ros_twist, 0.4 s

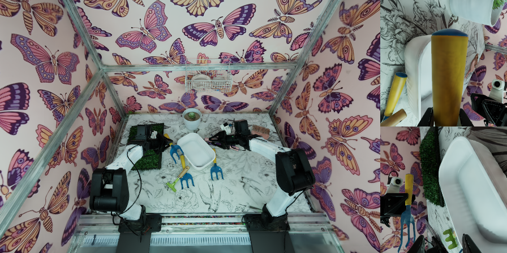R 382 -65 157, 23 86 -45, -4 -45 -89, 36. L 374 174 157, 45 -66 -60, 43 -42 80, 20. Camera -121 56 905, 63 1 -77, -1 -100 -1

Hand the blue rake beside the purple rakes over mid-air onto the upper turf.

right_twist: {linear: {x: 0.022, y: -0.020, z: -0.033}, angular: {x: -0.38, y: 0.08, z: 0.09}}
right_gripper: {position: 0.036}
left_twist: {linear: {x: 0.044, y: 0.104, z: -0.030}, angular: {x: 0.34, y: 0.25, z: 0.25}}
left_gripper: {position: 0.000}
